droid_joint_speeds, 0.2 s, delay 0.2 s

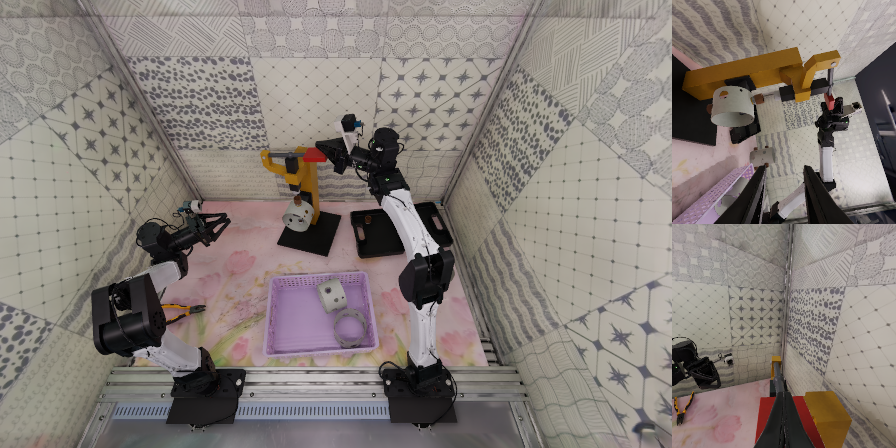R joints 17 120 129 1 -52 2, 505 -20 476, 36 93 11, 92 -37 8, 0. L joints 20 94 49 57 76 -90, 399 284 280, 56 -82 7, -19 -5 98, 32. Camera -118 -60 895, 63 -1 -78, 0 -100 1

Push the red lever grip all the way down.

[-0.01, -0.04, -0.42, 0.04, 0.02, -0.31, 1.00, 0.00, 0.00, 0.00, 0.00, 0.00, 0.00, 0.65]
